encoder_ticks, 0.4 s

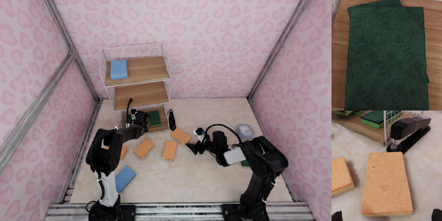R joints 18 106 31 49 -28 -13, 364 -97 53, 59 70 -41, 76 -65 -1, 87. L joints -16 112 65 -7 -22 -28, 463 234 42, 61 21 -76, 33 -94 1, 55. Camera -113 57 894, 64 0 -77, -1 -100 -1
2257,3252,2398,2600,1728,1898,87,1862,3318,2787,1964,1801,1724,55

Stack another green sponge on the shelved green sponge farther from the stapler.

2257,3252,2400,2600,1728,1897,88,1867,3320,2789,1996,1757,1718,15
